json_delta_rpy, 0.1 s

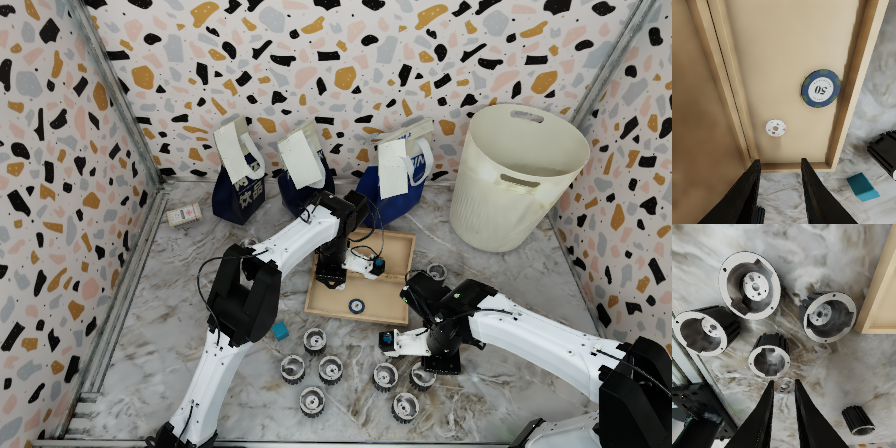R 183 -153 70, 1 0 -100, 100 -9 1, 23. L 386 48 53, 1 -1 -100, -99 13 -1, 42. Camera -109 53 868, 63 -1 -78, 0 -100 2

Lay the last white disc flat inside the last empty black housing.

{"right": {"position": {"x": -4.5, "y": 1.7, "z": -3.0}, "rotation": {"roll": 0.2, "pitch": 0.0, "yaw": 0.1}, "grip": 0.14}, "left": {"position": {"x": 0.6, "y": -1.7, "z": -5.0}, "grip": 0.46}}
